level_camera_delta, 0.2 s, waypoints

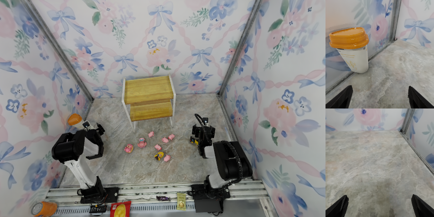R 250 817 482, 21 41 89, 98 -7 -19, 92. L -533 819 491, -57 20 79, 81 -2 59, 85. Camera 892, -3 78 62, 100 3 0

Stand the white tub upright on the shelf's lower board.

L462505505507483498499
